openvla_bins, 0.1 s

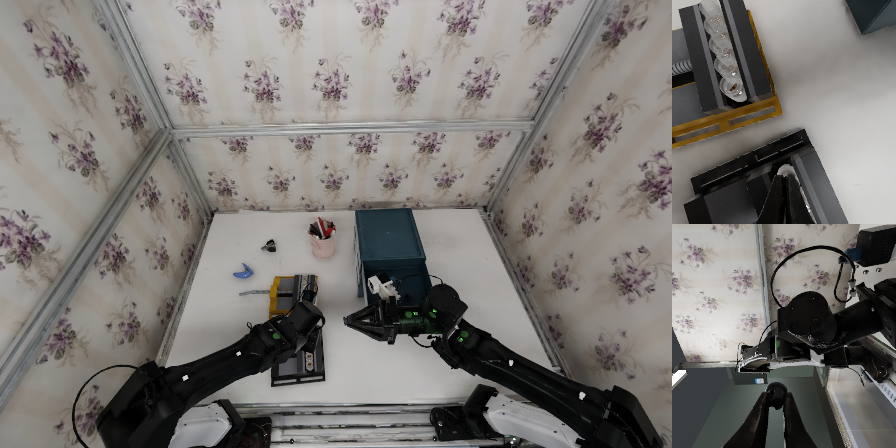R 36 205 639, -100 2 1, 2 69 72, 10. L -83 298 853, 17 16 97, 95 22 -20, 0. Camera 904, -2 -66 -75

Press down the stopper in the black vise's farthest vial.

128 128 128 128 128 128 0 129 121 123 131 130 127 0
